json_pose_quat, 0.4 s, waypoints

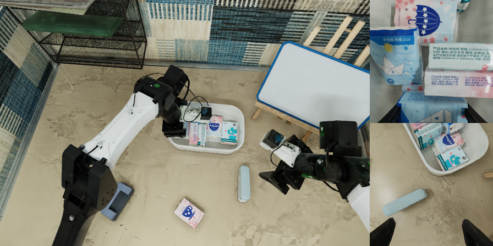R 339 -219 134, 29 49 -82, 86 -51 0, 91. L 468 32 47, 5 -33 -94, -100 -3 -5, 63. Camera 145 -3 762, 42 4 -91, 8 -100 -1
{"right": {"position": [0.339, -0.219, 0.134], "rotation": [0.149, -0.828, -0.474, -0.260], "gripper": 0.091}, "left": {"position": [0.468, 0.032, 0.047], "rotation": [0.102, 0.704, -0.689, 0.139], "gripper": 0.063}}

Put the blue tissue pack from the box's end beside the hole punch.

{"right": {"gripper": 0.092}, "left": {"position": [0.455, 0.024, 0.102], "rotation": [0.103, 0.701, -0.689, 0.155], "gripper": 0.022}}
